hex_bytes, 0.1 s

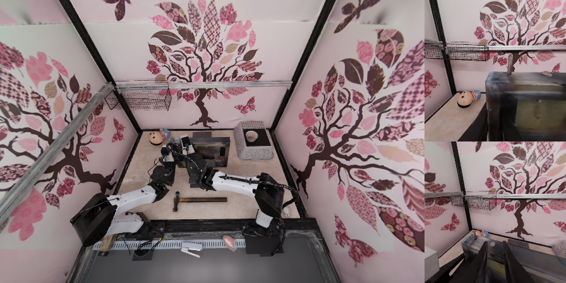R -143 532 453, -35 -12 93, 93 0 36, 26. L -223 609 475, -2 -17 99, 100 1 2, 18. Camera 899, -1 76 65, 100 1 0

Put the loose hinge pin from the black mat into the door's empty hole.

82F8387B27FE807807B7E800800800800800800FFF
